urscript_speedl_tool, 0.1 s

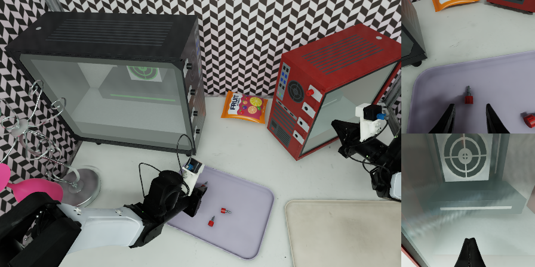R 344 573 470, -46 11 88, 89 2 46, 0. L -58 673 340, 47 59 66, 82 -1 -58, 38. Camera 725, -6 78 62, 100 8 0

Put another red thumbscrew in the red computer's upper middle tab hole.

speedl(in_tool([0.000, 0.000, 0.000, 0.00, 0.00, 0.00]), a=5) # right
rq_move(255) # right
speedl(in_tool([-0.008, -0.004, 0.040, 0.00, 0.00, 0.00]), a=5) # left
rq_move(151) # left
